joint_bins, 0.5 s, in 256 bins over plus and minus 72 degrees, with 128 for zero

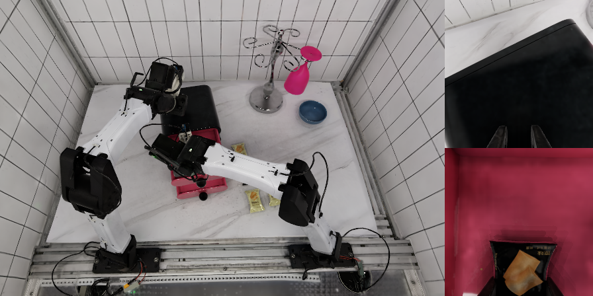R joints 64 123 115 -64 24 51, 269 105 151, 48 7 -87, 17 -99 1, 39. L joints -18 104 93 -39 -1 -1, 469 149 201, 60 -19 -78, -31 -95 0, 22. Camera -109 22 884, 50 -2 -86, -3 -100 1

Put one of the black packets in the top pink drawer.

128 128 128 128 128 128 102 128 128 128 128 128 128 60
